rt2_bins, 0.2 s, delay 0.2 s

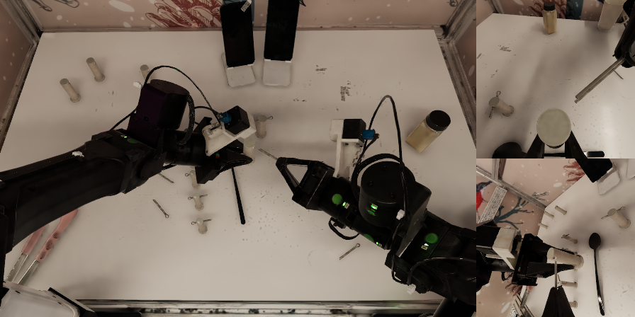R 251 -42 190, 65 69 -30, 22 -55 -81, 3. L 298 24 133, 16 -84 -52, -98 -19 0, 19. Camera 9 30 700, 44 1 -90, 1 -100 -1

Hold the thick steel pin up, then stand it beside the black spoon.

0 128 131 127 128 128 128 255 128 128 128 128 128 128 255
